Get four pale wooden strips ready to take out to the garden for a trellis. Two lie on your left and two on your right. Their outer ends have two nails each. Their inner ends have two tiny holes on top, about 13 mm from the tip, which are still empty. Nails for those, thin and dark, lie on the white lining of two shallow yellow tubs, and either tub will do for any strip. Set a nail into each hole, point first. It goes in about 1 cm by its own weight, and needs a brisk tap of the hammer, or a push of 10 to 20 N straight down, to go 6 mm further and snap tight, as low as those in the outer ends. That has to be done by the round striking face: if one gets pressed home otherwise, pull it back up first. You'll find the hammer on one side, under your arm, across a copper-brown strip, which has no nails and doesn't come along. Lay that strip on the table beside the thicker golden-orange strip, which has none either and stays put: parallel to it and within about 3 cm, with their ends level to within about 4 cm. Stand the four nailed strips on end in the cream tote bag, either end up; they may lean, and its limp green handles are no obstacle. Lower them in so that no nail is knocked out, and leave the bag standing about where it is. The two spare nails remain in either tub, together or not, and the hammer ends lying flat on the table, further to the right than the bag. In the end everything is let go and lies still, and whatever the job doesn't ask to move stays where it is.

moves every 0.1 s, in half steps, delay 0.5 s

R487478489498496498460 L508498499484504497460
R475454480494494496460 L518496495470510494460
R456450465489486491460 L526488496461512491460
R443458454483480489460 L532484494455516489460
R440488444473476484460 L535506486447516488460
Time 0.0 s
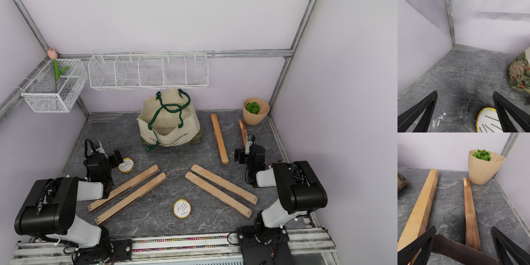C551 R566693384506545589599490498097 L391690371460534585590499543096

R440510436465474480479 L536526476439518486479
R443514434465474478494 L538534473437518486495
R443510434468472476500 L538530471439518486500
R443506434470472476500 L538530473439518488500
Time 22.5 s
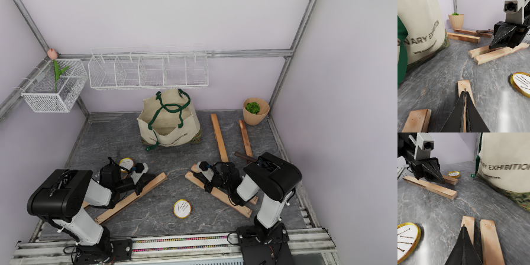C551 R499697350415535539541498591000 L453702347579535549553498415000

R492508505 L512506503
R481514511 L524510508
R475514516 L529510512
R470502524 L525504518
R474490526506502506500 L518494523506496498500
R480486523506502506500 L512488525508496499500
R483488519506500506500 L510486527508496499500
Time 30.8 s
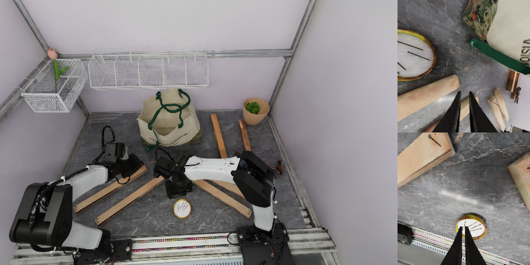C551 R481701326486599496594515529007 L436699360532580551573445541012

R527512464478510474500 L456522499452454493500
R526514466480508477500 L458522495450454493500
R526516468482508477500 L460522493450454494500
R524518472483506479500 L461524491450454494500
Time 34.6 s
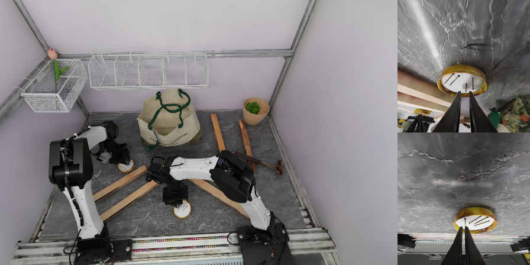C551 R482708317503596473599500512007 L417709369528596497497504600012

R500508496 L498508500
R500508496 L500508500
R500506498 L500504502
hold
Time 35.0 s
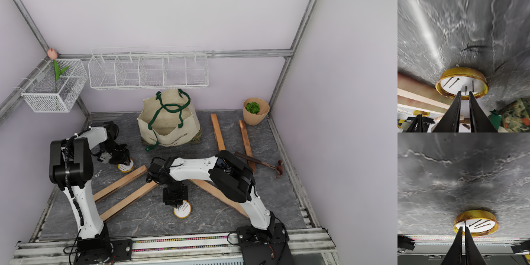C551 R483709317503596473599500512007 L417710369528596497497504600012

hold
hold
hold
hold
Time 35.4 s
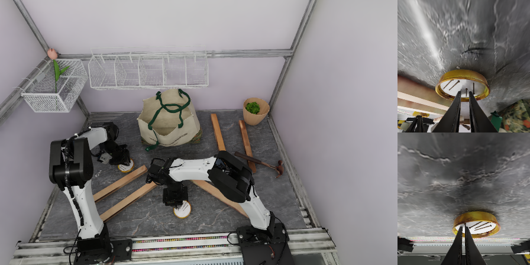C551 R483710317504596473599499512007 L417711369528596498497504600012

R500498500 L500508498
R500498498 L502516498
R500498496 L502516498
R500498496 L502514498
R500498496 L502514498498500500496
L502514498
L500514498
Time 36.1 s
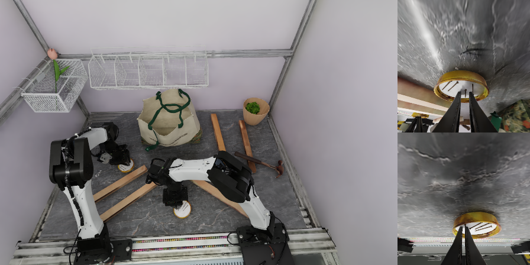C551 R483710316504596473599499512007 L417712369528596498497503600012

L500516496
L500514496498500500493
L500514496498500500493
L500516494
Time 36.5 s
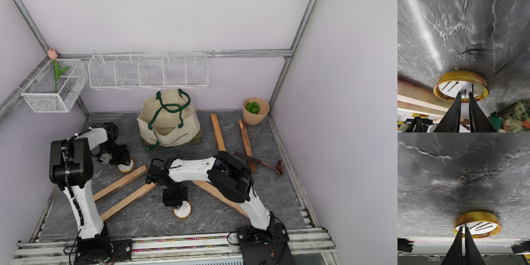C551 R482710316504596473599499512007 L417712370528596498497503600009

L500516494
L500514494
L500506494
L500498494
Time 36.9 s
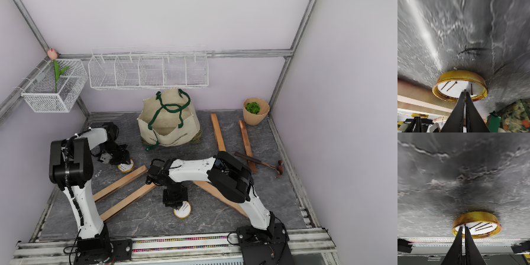C551 R483711316505596472599499512007 L417712370529596499496502600000

L500492494
L500486494
L500482494
L500476494
L500470494
L500470494
L500472496
L500472500
L500472504
L500472504
L500472506
L500474506
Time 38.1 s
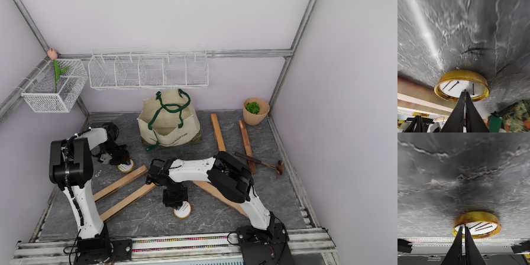C551 R483711316505596472599499512007 L417711369529596497496504600000

L500478504
L500484502
L500486502
L500486506
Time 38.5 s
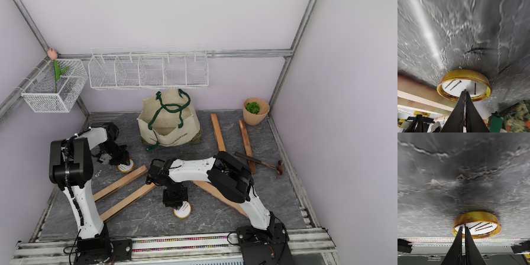C551 R483711316505596472599499512007 L417711368528596496496505600000

L500488506
L500492506
hold
hold
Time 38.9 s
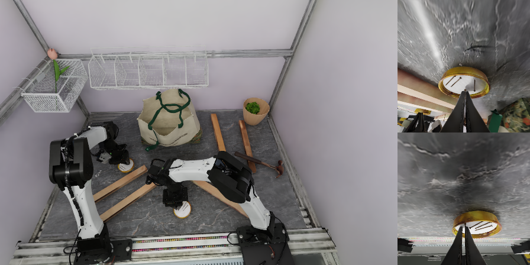C551 R483710316504596473599499512007 L417710368528596496496506600000

hold
hold
R500510500
R500520498
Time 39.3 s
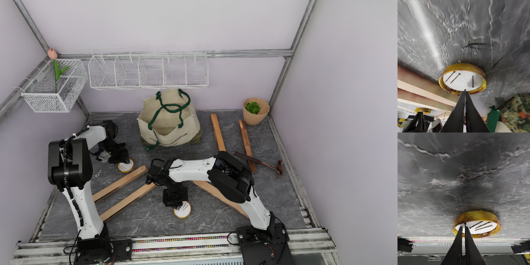C551 R483710316504596473599499512007 L417708369528596497496504600000

R500520498
R498514498
R498512500
R498514500
R498514500
R498514500
R498512500498500498493
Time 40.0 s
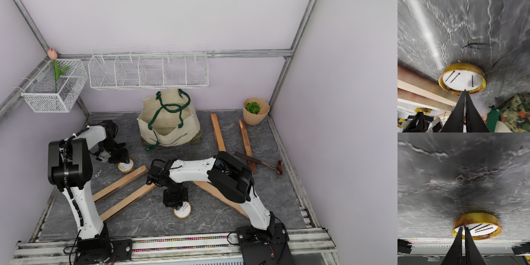C551 R483711316504596473599499512007 L417708369528596498496504600000

R498512500498500498493
R498514500
R500512500
R500512500
R500490500
R500466500
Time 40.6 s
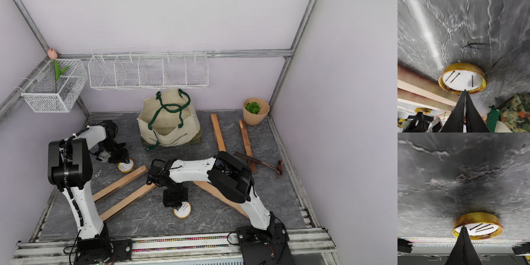C551 R483711316504596472599500512001 L417708369528596498496504600000

R500466500
R502468500
R508476499
R508478497
R506480498
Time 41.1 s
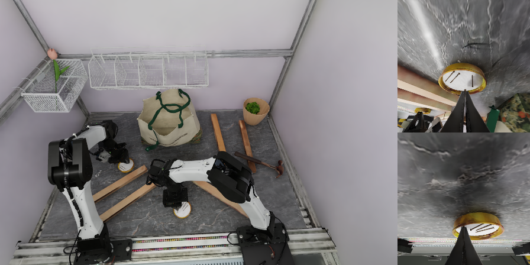C551 R482711316504596472599500512001 L417708369528596498496504600000

R502484500
R500488500
R498488502
R496490502
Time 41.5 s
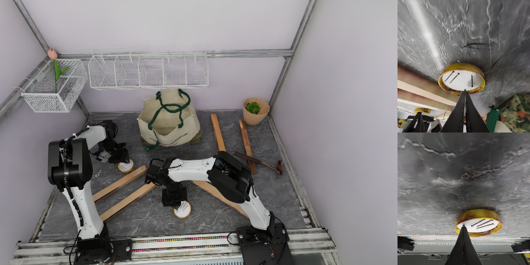C551 R482709316505596472599499512001 L417708369528596498496503600000

R496490504
R496492504
R496496502
hold
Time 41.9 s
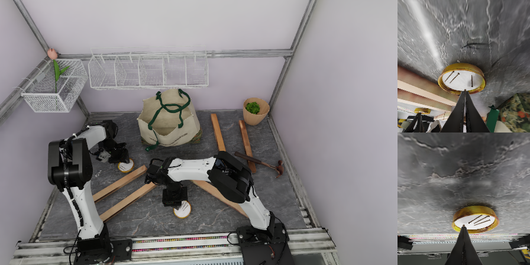C551 R483709315507596471599497512001 L417708369528596498496503600000

hold
hold
R505482510512494507500 L506484494508510505500
R511464521521490512500 L513468491518520507500
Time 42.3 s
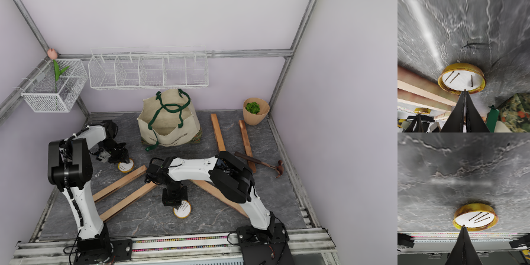C551 R483707315505596472599498512001 L417708369528596498496503600000

R520460531535484518500 L519464485527532510500
R526468536543480521500 L523462482535538513500
R527486540547476521500 L525468486539542515500
R521494546549474521500 L523478490541544515500
R516498551551474522500 L523484494543546515500
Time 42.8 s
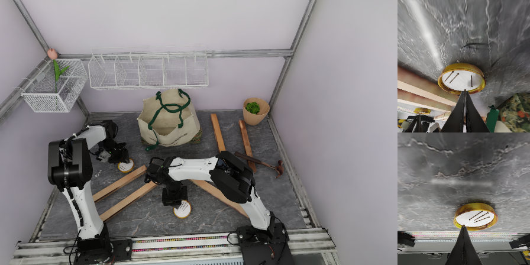C551 R483706316504596473599499513000 L417708369528596498497502600000

R512494553552474524500 L520484495543546515500
R510492555552474524500 L522480500545546517500
R508492557554474526500 L522478502547546517500
R506492559554474526500 L522478502547546517500
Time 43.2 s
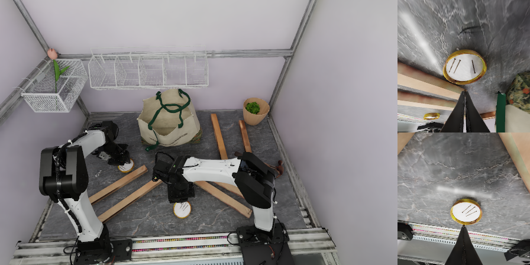C551 R487698320494599491598508520000 L420703365524597508514488598000

R506490559554474526500 L522480502547546517500
R504488560556476528500 L524480502547546517500
R502486562556476528500 L526480502549546515500
R502484562556476528500 L526480502549546515500
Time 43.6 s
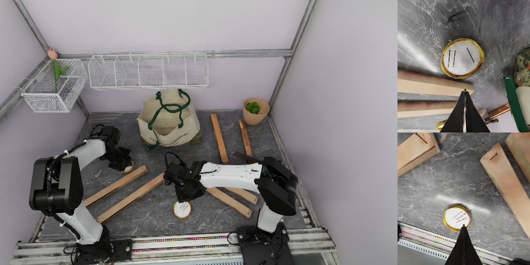C551 R492696325483598512593512534000 L423702361522595520535473590000

R498482562558476530500 L526478504551546516500
R498480560558476530500 L528476506551546516500
R498476558558474532500 L532474504551548514500
R496472558560474532500 L534474504551548514500
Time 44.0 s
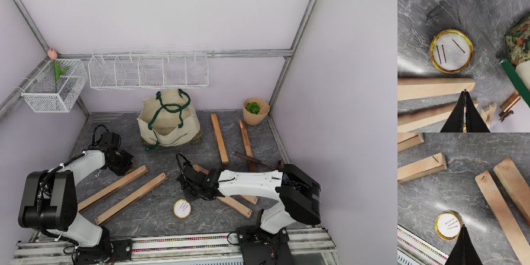C551 R497696330469590530587514548000 L426701358522592533554460574000

R494468554560472534500 L536474503551550514500
R487466543554474532500 L538474503553550514500
R481460537548476529500 L538472503553550514500
R480458533542478529500 L538470501553550514500
